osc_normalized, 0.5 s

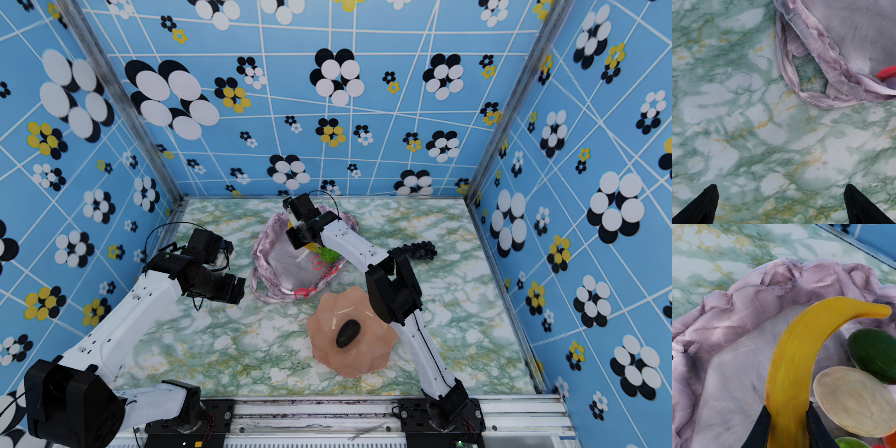R 488 71 99, 50 36 -79, 59 -81 0, 21. L 264 244 146, 29 -6 -96, -16 -99 1, 89. Camera -116 -48 888, 64 0 -77, 0 -100 0

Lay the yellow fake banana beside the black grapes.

[0.183, -0.407, 0.014, 0.002, 0.004, -0.329, 1.00, 0.215, -0.316, -0.009, -0.103, 0.027, 0.169, -0.90]
